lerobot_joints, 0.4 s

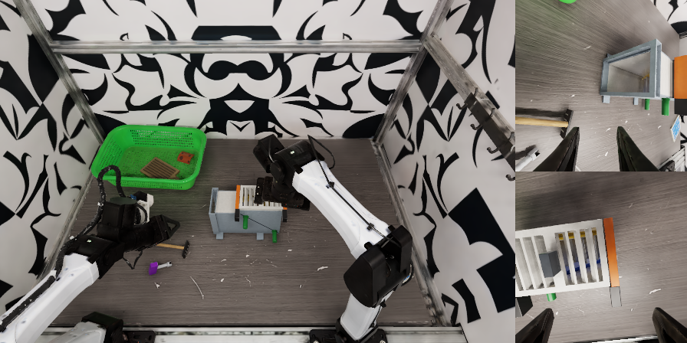R joints 33 100 103 -81 9 40, 314 -130 210, 24 -2 -97, -14 -99 -2, 89. L joints -14 60 37 -22 19 -37, 274 176 136, 55 -48 -69, 7 -79 61, 34. Camera -108 -57 884, 62 -1 -79, -1 -100 1
{"right_j1.pos": 32.9, "right_j2.pos": 100.2, "right_j3.pos": 102.7, "right_j4.pos": -81.1, "right_j5.pos": 8.5, "right_j6.pos": 40.1, "right_grip.pos": 99, "left_j1.pos": -14.3, "left_j2.pos": 59.6, "left_j3.pos": 37.1, "left_j4.pos": -22.4, "left_j5.pos": 18.7, "left_j6.pos": -37.1, "left_grip.pos": 38}

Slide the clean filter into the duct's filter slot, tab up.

{"right_j1.pos": 22.7, "right_j2.pos": 94.5, "right_j3.pos": 94.7, "right_j4.pos": -80.2, "right_j5.pos": 5.5, "right_j6.pos": 35.4, "right_grip.pos": 100, "left_j1.pos": -14.3, "left_j2.pos": 59.6, "left_j3.pos": 37.1, "left_j4.pos": -22.4, "left_j5.pos": 18.7, "left_j6.pos": -37.1, "left_grip.pos": 38}
